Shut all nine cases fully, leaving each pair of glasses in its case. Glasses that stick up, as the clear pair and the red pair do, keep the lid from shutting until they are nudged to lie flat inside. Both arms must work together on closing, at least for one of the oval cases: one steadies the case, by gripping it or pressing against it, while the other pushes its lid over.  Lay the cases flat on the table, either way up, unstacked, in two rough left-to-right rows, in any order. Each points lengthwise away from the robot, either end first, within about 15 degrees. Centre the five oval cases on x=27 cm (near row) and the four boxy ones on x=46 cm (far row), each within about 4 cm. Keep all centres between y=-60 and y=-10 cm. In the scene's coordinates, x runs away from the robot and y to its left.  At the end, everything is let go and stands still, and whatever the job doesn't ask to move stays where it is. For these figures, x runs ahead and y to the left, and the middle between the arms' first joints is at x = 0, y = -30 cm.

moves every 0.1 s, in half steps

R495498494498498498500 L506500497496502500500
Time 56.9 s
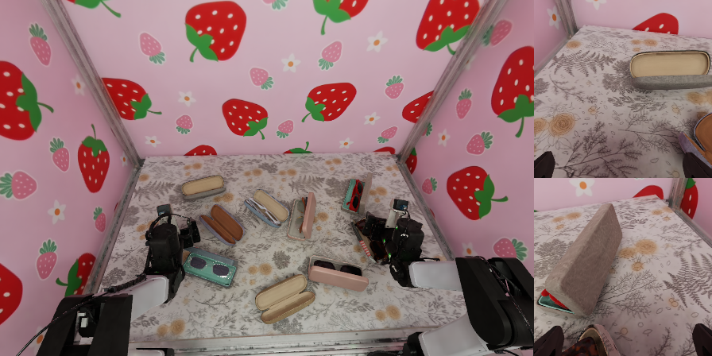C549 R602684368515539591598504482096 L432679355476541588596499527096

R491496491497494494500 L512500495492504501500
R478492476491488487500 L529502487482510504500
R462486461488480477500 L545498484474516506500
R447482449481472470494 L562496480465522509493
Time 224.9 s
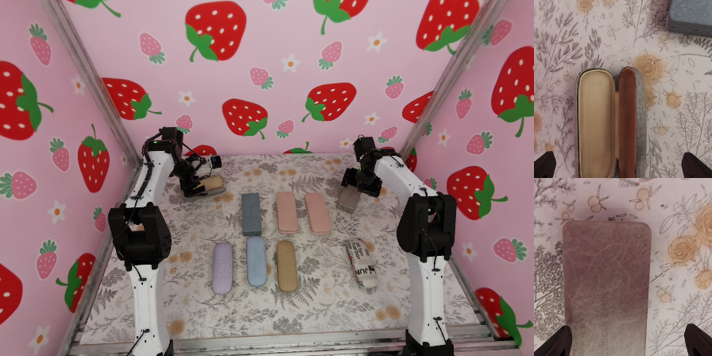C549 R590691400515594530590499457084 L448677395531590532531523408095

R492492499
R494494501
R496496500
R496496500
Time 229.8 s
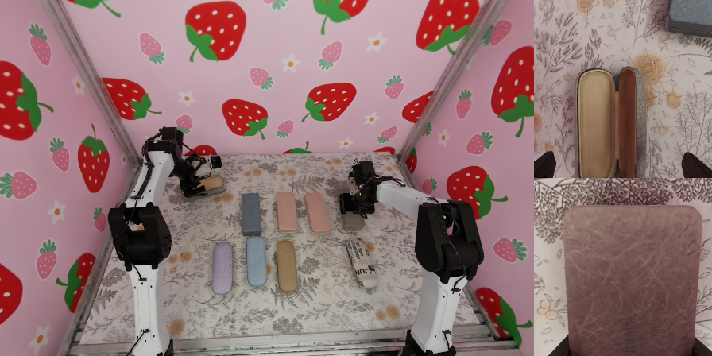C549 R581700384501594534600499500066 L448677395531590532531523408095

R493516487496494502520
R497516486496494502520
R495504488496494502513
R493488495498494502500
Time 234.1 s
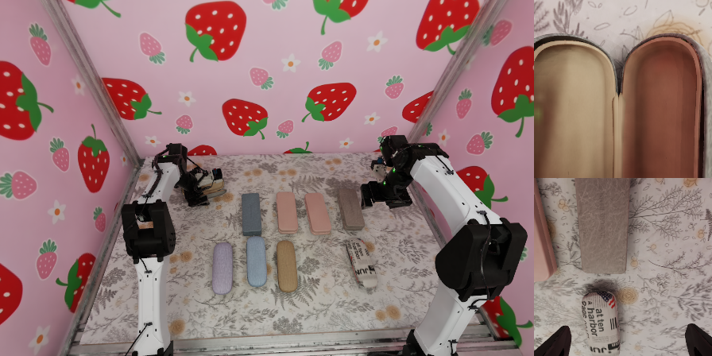C549 R590666363500599511600499504085 L445699400531591529532518407095

R529514421474498498500 L503472494
R527516423474498500500 L503472494
R519518448480498500500 L504468496504500500487
R511520465484498499500 L503466494502500500487
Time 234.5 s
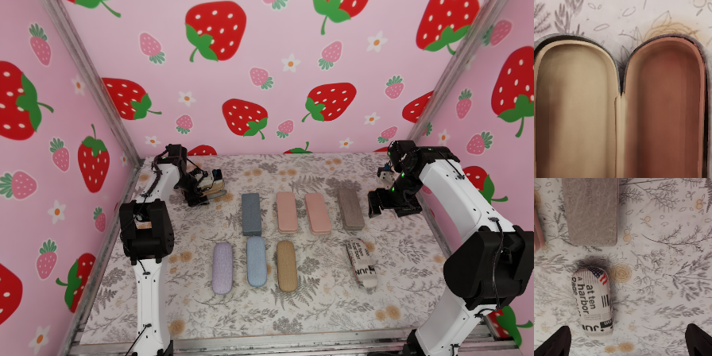C549 R593665356500600505600499504085 L445698399530590530532520407087

R504520476486498499500 L503462494502500500475
R504518478488498499500 L501460492502500500482
R504518478488498499500 L501460490500500500473
R504518480488498501500 L501458490502500500482
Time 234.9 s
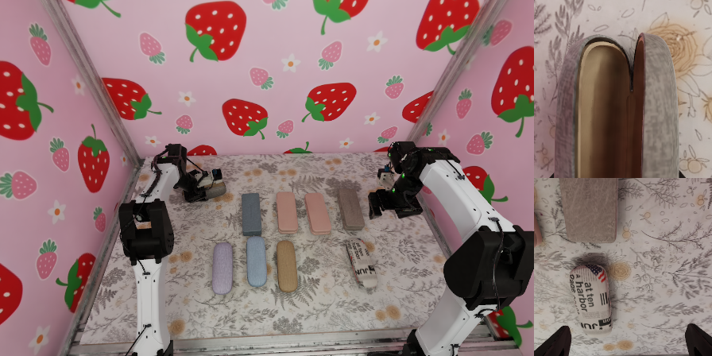C549 R593666355501600503600499505085 L445698399531591529532519407053

R504516482490500501500 L503458488502500500478
R501510490492500501500 L503458490504500500487
R499508494 L505458486506500499504
R500504498 L506462481506500499508
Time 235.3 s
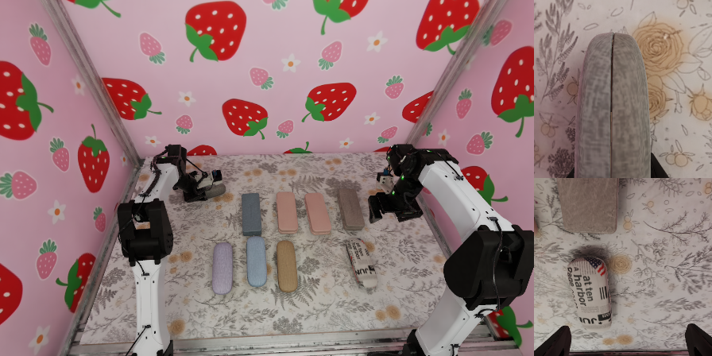C549 R593667353500600500600500506085 L445698396531591528532517407043

R500504502 L510460477508500499522
R500504502 L514458473508500501517
R500504504 L517454466508500501526
R500504504 L519450468510500501518
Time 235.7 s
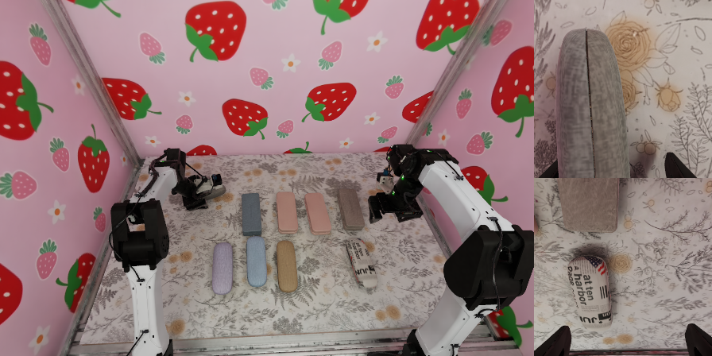C549 R593667352500600499600500506085 L446696390531591527532517407074

R500504504 L520452474510500501510
R500504504 L516452482510498501500
L513456489510498501500
L511458489508498501500
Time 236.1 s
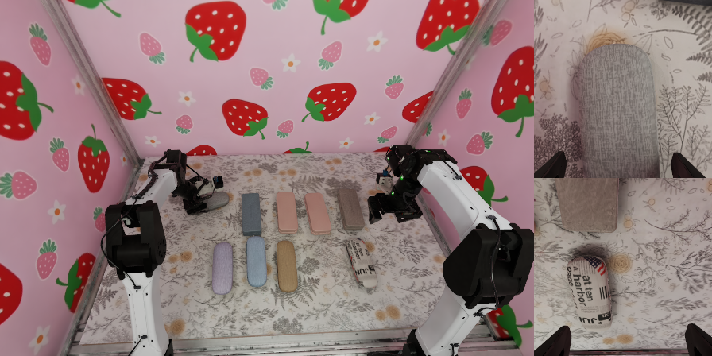C549 R593668353500600498600500505085 L448693386531591528531518407079

L511460489506498499500
L509462491506498499500
R500496502 L509460491506498499500
L509458489
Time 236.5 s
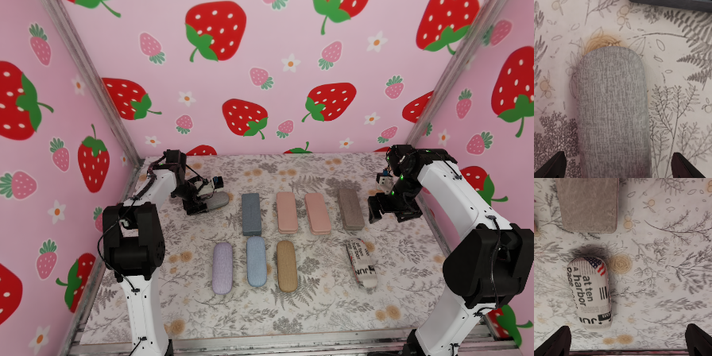C549 R593668353500600499600500505085 L449691384531591529531519407079

L509460493
L509464493
L510470495
L509474493
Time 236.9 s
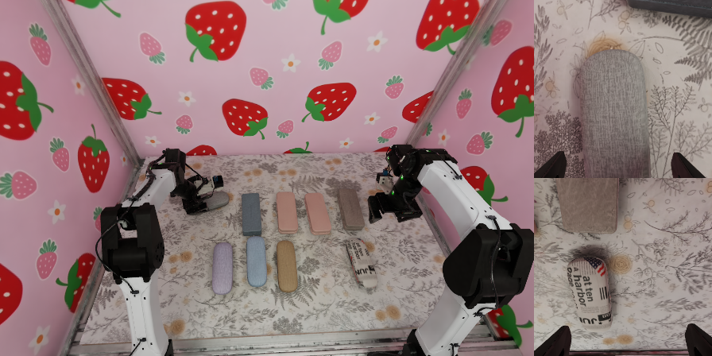C549 R593668353500600499600500505085 L449690384531590530532520407079

L508474495
L508474495
L506476497
L504484498
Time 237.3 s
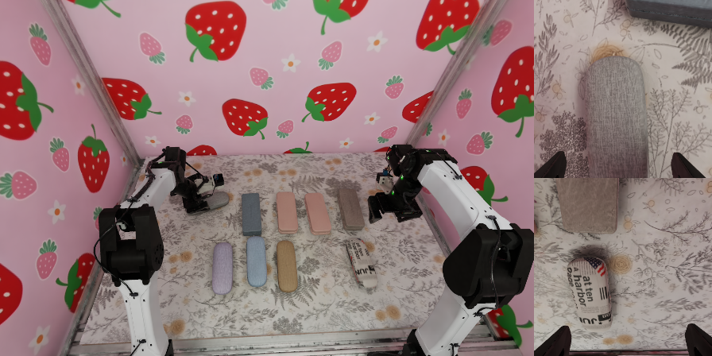C549 R593668353500600499600500505085 L450687384531590531532521408079

L502496496
L500506496
L500508496
L498504500
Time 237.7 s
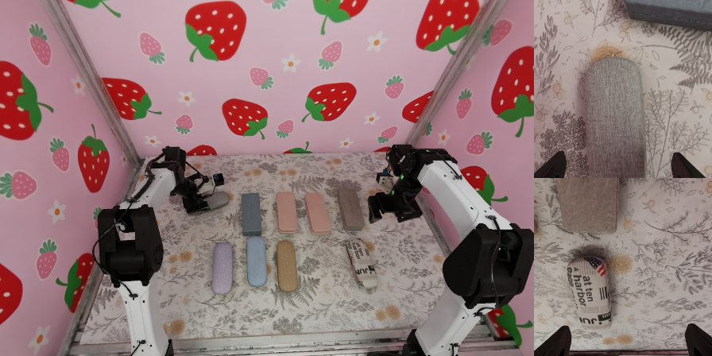C549 R593668353500600499600500505085 L450686383531590531532521408079

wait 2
L498504504496498500500
L499506506492498501500
L497512514480494500500
L498520522472492499500
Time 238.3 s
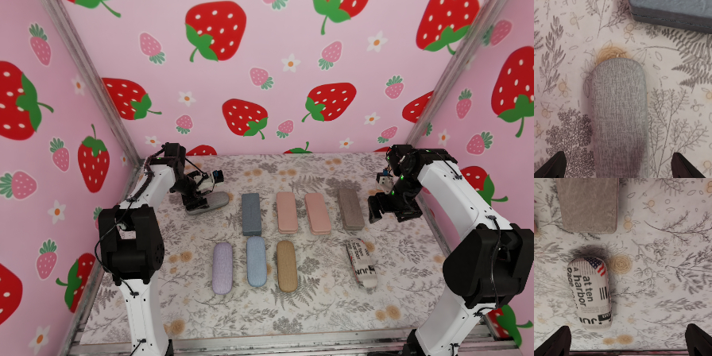C549 R593668353500600499600500505085 L450683386530590530534519408079

L498550518462490497500
L500572498453490496500
L501586484457492496500
L502588478466494497500
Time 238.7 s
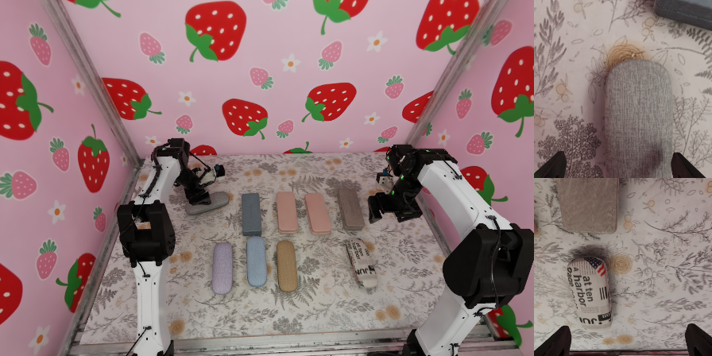C549 R593668353500600499600500505085 L449690390531594518538505408079

L502578476476496498500
L501564486486498499500
L501548492492498499500
L502540496
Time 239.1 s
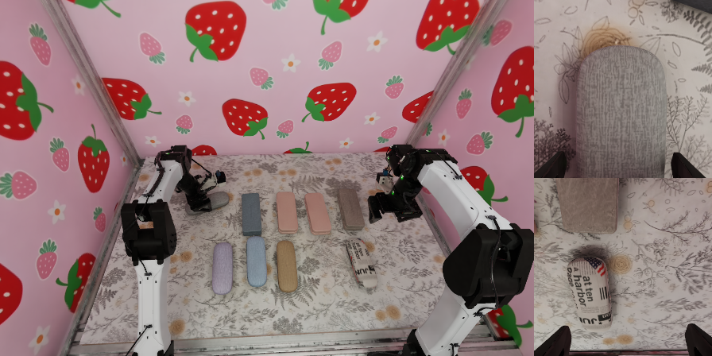C549 R593668353500600499600500505085 L449696387531594512539499408079

L500530502496500500460
L500524502498500500460
L500524502498500500477
L500524502498500500479
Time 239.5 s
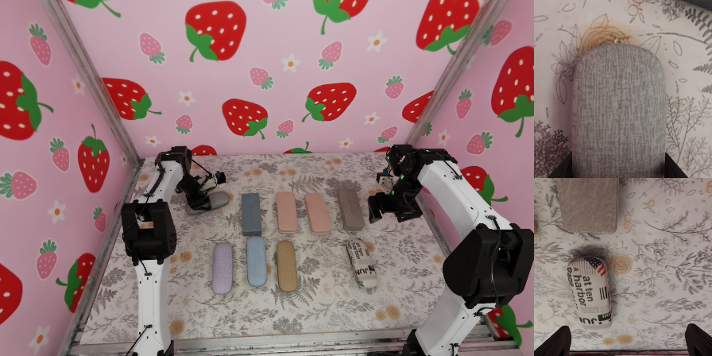C549 R593668353500600499600500505085 L449697387531594512539499408060

L500522502498500500479
L500522502498500500479
L500522502
L500522500
L500514500
L500508498
L506486495
L510466495496496500490
L529440485496488502490
L546416474496480502490
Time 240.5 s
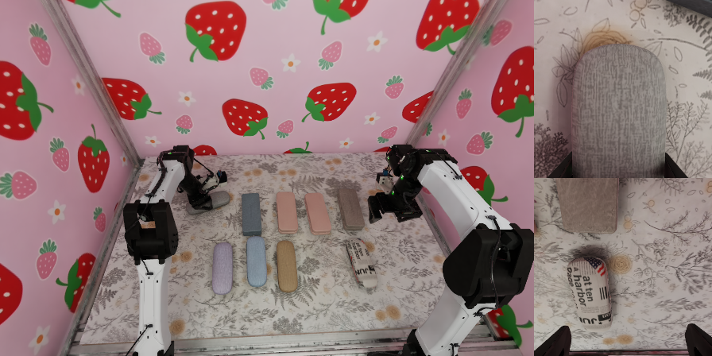C549 R593668353500600499600500505085 L451697387529595511542497409060

L561404460496474502490
L566390454500470502490
L551394465504472502490
L549406469508470501490
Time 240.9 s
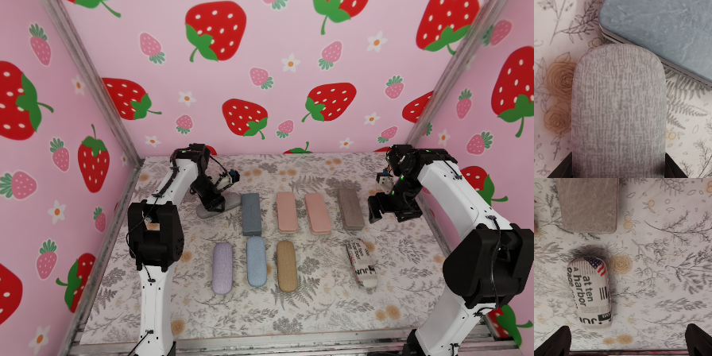C549 R593668353500600499600500505085 L463689380526596509551494414060

L551426469508468501490
L536442475508474501490
L548444478510474501490
L552442481514470501490
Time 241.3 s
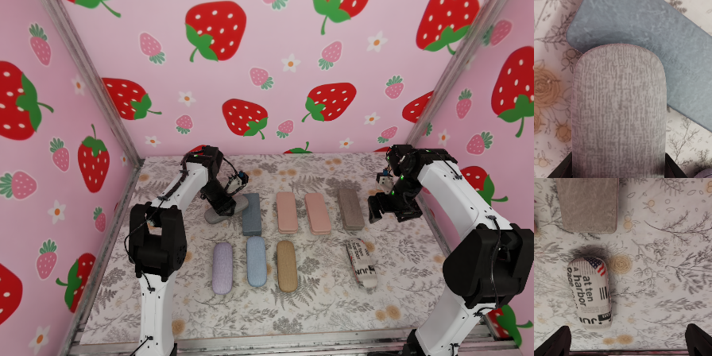C549 R593668353500600499600500505085 L471688374523597510561494421060

L564442470512466501490
L575444465512466499490
L577446467512466499490
L570446470512464499490
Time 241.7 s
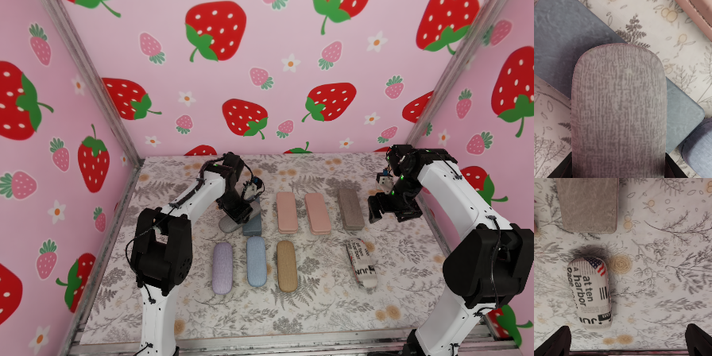C549 R593668353500600499600500505085 L482687367519597512570495428060

L566446470512462499490
L566448470512460499490
L565446468514460499490
L567448468514460499490
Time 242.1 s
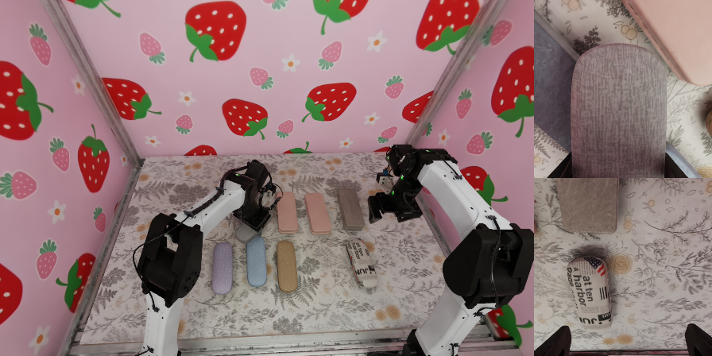C549 R593668353500600499600500505085 L496687359514598515580498441060

L565446468514460497490
L565446468514460497490
L563446468514460497490
L561446468514460497490
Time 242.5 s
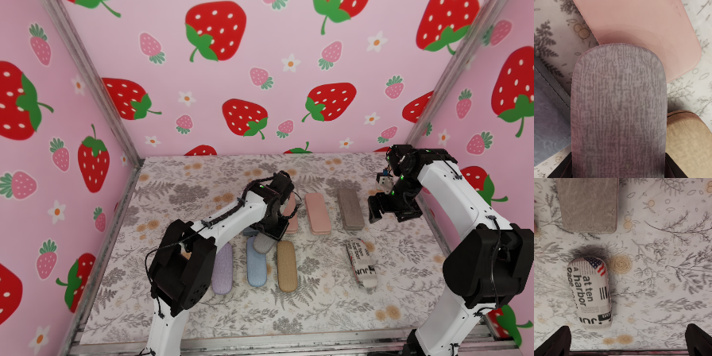C549 R593668353500600499600500505085 L509688351510598518588499453060

L564446470516460495490
L566446474516460495490
L566448476516458495490
L566456476514458497490
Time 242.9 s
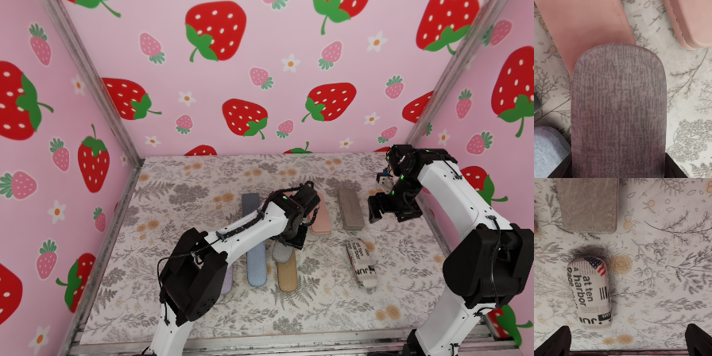C549 R593668353500600499600500505085 L522684344509597524594499467060

L562476474510458499490
L558490471508460501490
L553496469508460501490
L553494469510460501490
